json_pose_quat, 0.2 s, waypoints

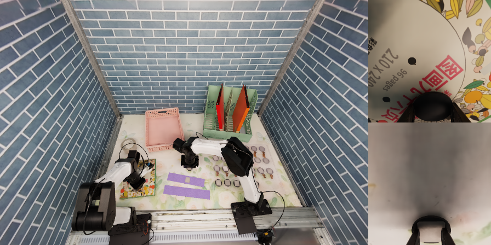R 261 -20 17, -1 -2 -100, -17 -99 2, 24. L 186 285 23, -1 0 -100, -71 -71 1, 39. Camera -139 68 891, 66 -8 -75, -11 -99 1
{"right": {"position": [0.261, -0.020, 0.017], "rotation": [0.010, 0.996, -0.083, -0.006], "gripper": 0.024}, "left": {"position": [0.186, 0.285, 0.023], "rotation": [0.001, 0.924, -0.383, -0.005], "gripper": 0.039}}

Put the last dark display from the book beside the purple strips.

{"right": {"position": [0.261, -0.020, 0.039], "rotation": [0.014, 0.996, -0.083, -0.010], "gripper": 0.018}, "left": {"position": [0.186, 0.285, 0.057], "rotation": [0.002, 0.925, -0.381, -0.006], "gripper": 0.034}}
